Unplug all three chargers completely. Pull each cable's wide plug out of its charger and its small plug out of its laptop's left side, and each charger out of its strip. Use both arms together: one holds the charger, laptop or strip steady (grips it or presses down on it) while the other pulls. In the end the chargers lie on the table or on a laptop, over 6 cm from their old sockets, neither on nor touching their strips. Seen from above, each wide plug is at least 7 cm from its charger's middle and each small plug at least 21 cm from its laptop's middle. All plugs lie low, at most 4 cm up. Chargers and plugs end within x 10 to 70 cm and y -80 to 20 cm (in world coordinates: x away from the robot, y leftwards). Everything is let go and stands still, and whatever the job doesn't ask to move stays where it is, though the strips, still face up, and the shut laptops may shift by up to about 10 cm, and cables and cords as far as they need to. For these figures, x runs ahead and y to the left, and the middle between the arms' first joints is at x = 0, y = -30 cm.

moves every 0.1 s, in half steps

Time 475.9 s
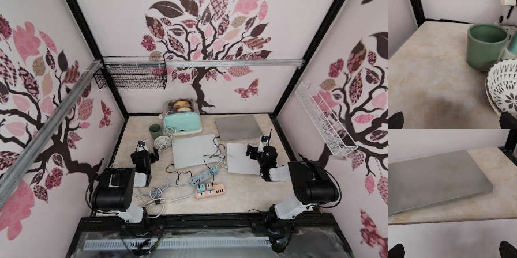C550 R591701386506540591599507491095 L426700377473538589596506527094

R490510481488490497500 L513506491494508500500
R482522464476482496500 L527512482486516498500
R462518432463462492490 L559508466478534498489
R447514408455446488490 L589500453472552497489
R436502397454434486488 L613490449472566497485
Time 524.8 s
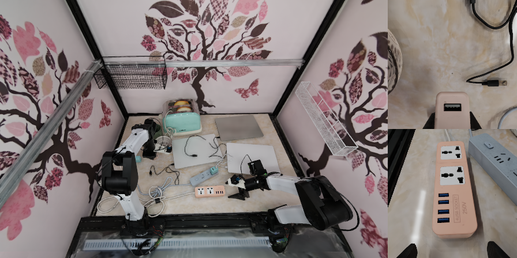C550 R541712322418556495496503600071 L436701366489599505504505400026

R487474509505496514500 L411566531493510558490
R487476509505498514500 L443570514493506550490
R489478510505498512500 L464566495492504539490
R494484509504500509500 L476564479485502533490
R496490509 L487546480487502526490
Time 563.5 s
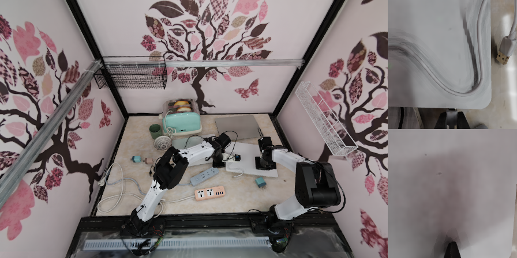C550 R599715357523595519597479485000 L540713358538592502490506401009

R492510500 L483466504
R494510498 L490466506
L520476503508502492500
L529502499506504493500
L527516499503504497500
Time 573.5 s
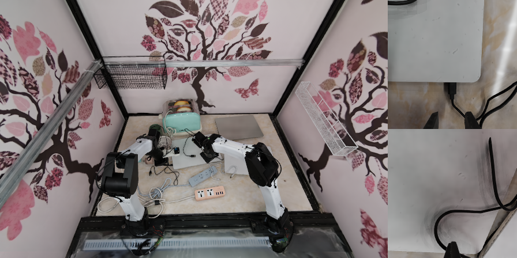C550 R524711373516593533579468553000 L459710361533594507522500403025

R510512494498502493500
R507510496
R503506497
hold
hold
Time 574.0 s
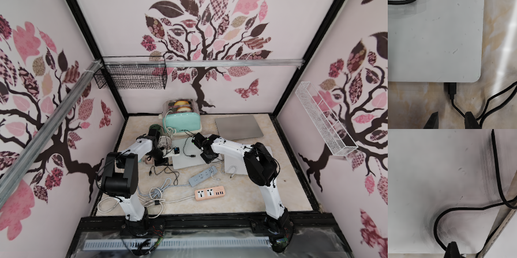C550 R525713372519593532578466552000 L459710361533594507522500403025

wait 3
R502496507 L502506501
R505492514499502502500 L504512501
R508494527501506502500 L510524503
R507494535501506502500 L514534502
R508506531501506502500 L519542499
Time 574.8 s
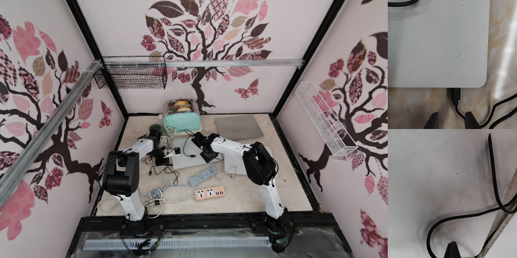C550 R525713375519593532579466551000 L461712362533594508521500402025

R509514523 L519548497498500499500
R506522510 L516542496
R503526505499500502500 L513534497
R508526502498500499500 L506524491498498501500
R510524503 L502522486495498503500
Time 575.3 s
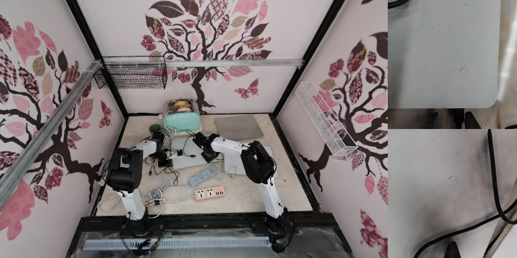C550 R527716376521593531579465550000 L463718363533594508520501402025

R510520503 L500518484493498502500
R510520503 L500516484493498502500
R510520501 L500514484494498500500
R510520501 L502512484
R510520501 L502510484496498501495
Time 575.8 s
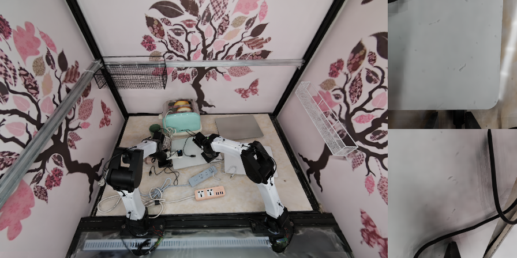C550 R527716376521593531579465550000 L463719363533594507520500402024

R510520501 L502510484496498501495
R510520501 L502508486496498501494
R510520501 L501506488496498501494
R510520501 L501506488496500501494
R510520501 L501506490498500501494
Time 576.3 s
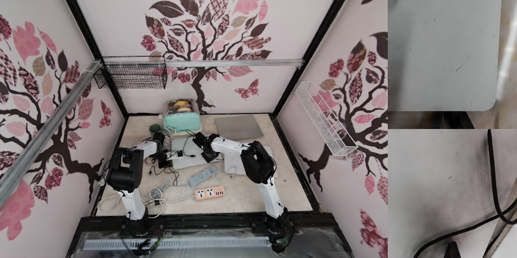C550 R527716376521593531579465550000 L463719362532594507521500402015

R510520501 L501506490498500501494
R510520501 L500506492498500501495
R511518499 L500506494498500501495
R511520499 L500506494498500501495
R511520499 L500506494498500501495
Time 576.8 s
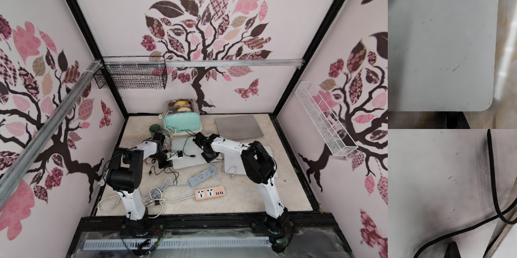C550 R527716376521593531579465550000 L463719361532594506521499402009

R511520499 L500506494498500501495
R510520501 L500506494498500501507
R522534493489502493500 L491506494497498503500
R536550487485504488500 L484506492496498507500
R541556484483504487500 L472508487495496511500
R544560482483504485500 L464510487494496515500
R544560482483504485500 L457512483494494517500
R544560482483504485500 L452512479491494520500
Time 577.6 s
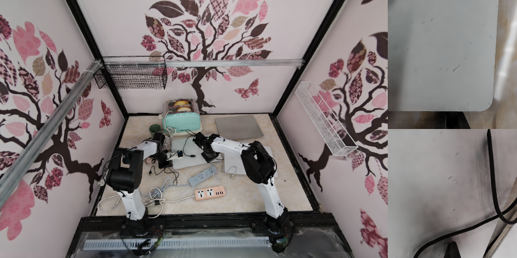C550 R527716376521593531579465550000 L463719361532594507521500402009

R544560482483504485500 L448506478491494520500
R544560482483504485500 L444498477491496518500
R534548488486504490500 L447472482495498511500
R522536493491502494500 L448446486499500504500
R508518502496500499500 L454430488500500500500
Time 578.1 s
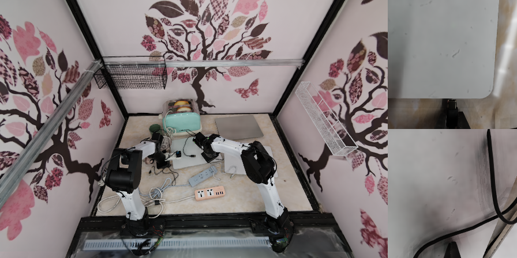C550 R527716376521593532579465550000 L459718360530595505522498403009

R492498508503500505500 L467416493503502495500
R492498508 L490428508508506492500
R494500509 L499448510508506494500
R494500507 L500462508506504493500
R494500507 L499466510508502494500
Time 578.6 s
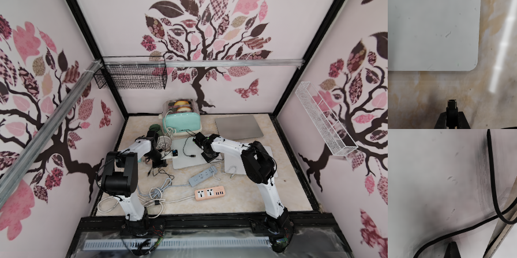C550 R527716376521593532579465550000 L456713358530595503521497402009

R496500507 L500466515510502494500
R496500507 L500466516510502494500
R494500507 L500468516510502494500
R496500507 L499478512507500496500
R496500507 L501490504
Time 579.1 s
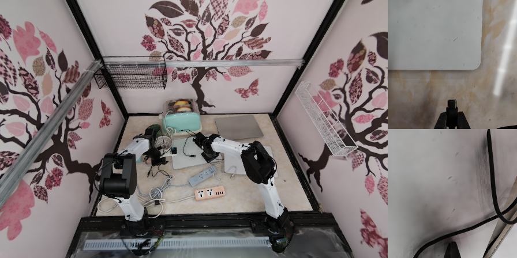C550 R527716376521593532579465550000 L456709360533594507521500402009

R494500507
R494500507
R495500505
R497500503
hold
